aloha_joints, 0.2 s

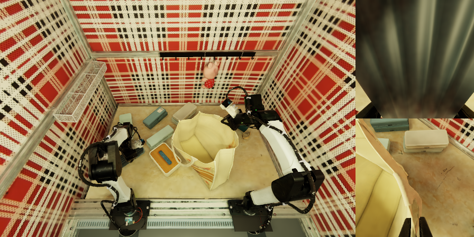R joints 6 85 88 -56 -26 -31, 366 -191 276, 49 49 -72, 71 -70 1, 9. L joints 7 100 63 -58 -12 54, 270 372 43, -12 19 -97, -75 -66 -3, 74. Camera -118 57 886, 63 0 -77, 0 -100 -1
[0.119, 1.747, 1.107, -1.017, -0.214, 0.946, 0.83, 0.110, 1.481, 1.532, -0.975, -0.447, -0.542, 0.10]

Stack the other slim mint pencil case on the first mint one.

[0.110, 1.742, 1.109, -0.996, -0.218, 0.946, 1.00, 0.080, 1.495, 1.505, -0.962, -0.511, -0.583, 0.00]
